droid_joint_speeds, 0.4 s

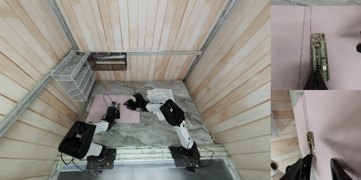R joints 42 133 82 16 -30 70, 385 143 33, 21 85 -49, -11 -47 -87, 52. L joints -16 87 21 23 -9 -9, 335 236 19, 75 -5 -66, -6 -100 1, 7. Camera -50 62 802, 63 -1 -77, -2 -100 0

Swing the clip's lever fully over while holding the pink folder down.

[0.00, 0.00, 0.00, -0.01, 0.00, 0.00, 0.44, 0.08, 0.02, 0.02, 0.01, 0.12, 0.10, 1.00]
